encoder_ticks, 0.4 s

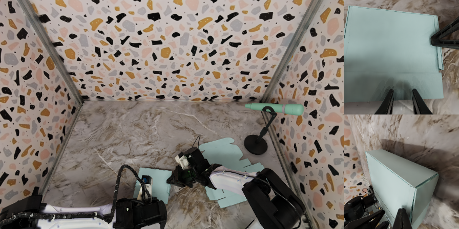R joints 37 95 41 1 -38 53, 224 -6 53, 1 77 -63, -3 -63 -77, 0. L joints -76 78 38 -30 -31 -69, 143 65 59, 57 -17 -80, -9 -98 15, 24. Camera -74 -29 859, 65 2 -76, 2 -100 -1
2474,3133,2520,2055,1616,2649,0,1180,2936,2484,1708,1698,1266,24

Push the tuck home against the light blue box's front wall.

2477,3137,2515,2037,1627,2652,0,1178,2949,2472,1726,1697,1264,24
